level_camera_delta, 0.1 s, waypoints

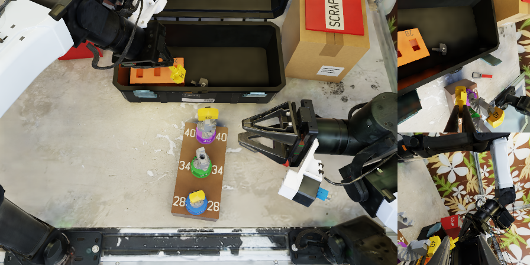R 88 444 171, -100 0 6, 1 -97 26, 31. L -51 497 335, 57 81 15, 81 -52 -28, 5. Camera 721, 2 94 35, 100 -2 0

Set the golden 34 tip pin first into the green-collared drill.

R502449517549497511501 L530415457500524460495
